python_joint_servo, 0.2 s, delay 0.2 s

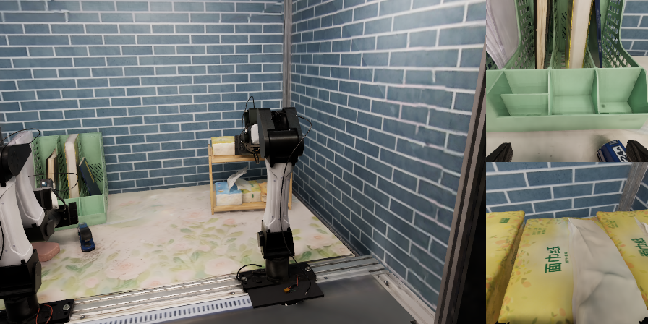R joints -4 81 59 1 5 2, 455 -352 248, 92 -16 -37, -17 -99 0, 77. L joints -1 87 13 62 -5 -2, 367 314 105, 97 7 -22, 8 -100 1, 93. Camera -765 -41 581, 93 -21 -30, -23 -97 -1
right.servo_j([-0.062, 1.422, 1.030, 0.021, 0.093, 0.039])
right.gripper.move(0.077)
left.servo_j([-0.024, 1.524, 0.223, 1.083, -0.086, -0.027])
left.gripper.move(0.093)

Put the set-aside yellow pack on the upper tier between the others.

right.servo_j([-0.064, 1.435, 1.031, 0.026, 0.073, 0.037])
right.gripper.move(0.054)
